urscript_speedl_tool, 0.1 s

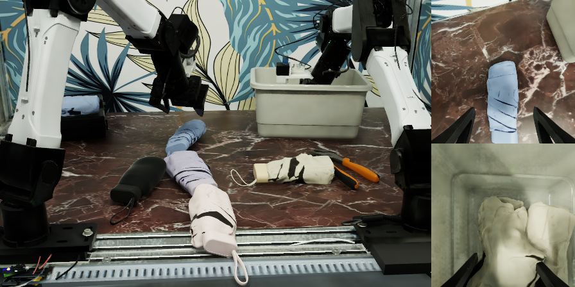R 223 355 1211, -42 90 12, 6 -10 99, 67. L -73 322 1101, 15 79 60, 97 1 -25, 79. Camera 416, 0 35 94, 100 0 0

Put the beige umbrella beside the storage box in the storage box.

speedl(in_tool([0.007, 0.006, -0.014, 0.00, 0.00, 0.00]), a=5) # right
rq_move(70) # right
speedl(in_tool([-0.041, -0.001, 0.077, 0.01, -0.01, -0.03]), a=5) # left
rq_move(39) # left
